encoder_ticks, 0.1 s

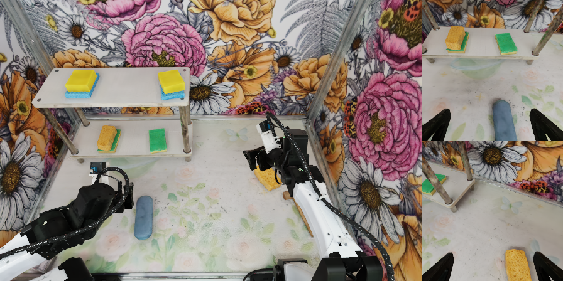R joints 1 68 54 -19 -20 -14, 366 -238 237, 77 36 -52, 43 -90 2, 93. L joints -47 42 41 -39 -38 -30, 232 206 223, 86 -3 -51, -1 -100 4, 93. Camera -139 -68 880, 64 -2 -77, -1 -100 1
2065,2824,2662,1826,1818,1891,93,1513,2527,2516,1608,1614,1708,93

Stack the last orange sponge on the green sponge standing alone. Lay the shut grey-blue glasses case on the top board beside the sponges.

2002,2859,2601,1847,1755,1817,94,1386,2565,2476,1539,1493,1530,94
